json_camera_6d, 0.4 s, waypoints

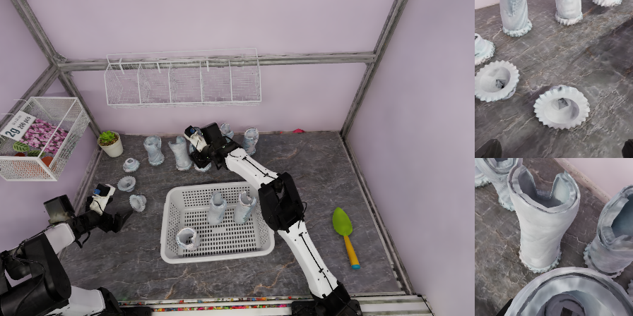R -157 -18 1005, -57 1 82, 63 -64 44, 55. L -409 167 881, 41 -23 88, 87 39 -30, 88. Camera 876, -1 -64 -77
{"right": {"position": [-0.157, -0.018, 1.005], "rotation": [-0.534, -0.768, -0.354, 0.628, -0.640, 0.443], "gripper": 0.055}, "left": {"position": [-0.409, 0.167, 0.881], "rotation": [0.275, -0.890, -0.363, 0.868, 0.392, -0.304], "gripper": 0.088}}

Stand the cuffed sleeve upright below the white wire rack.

{"right": {"position": [-0.151, -0.028, 1.016], "rotation": [-0.539, -0.762, -0.358, 0.663, -0.646, 0.378], "gripper": 0.014}, "left": {"position": [-0.406, 0.167, 0.879], "rotation": [0.264, -0.892, -0.368, 0.866, 0.387, -0.317], "gripper": 0.089}}
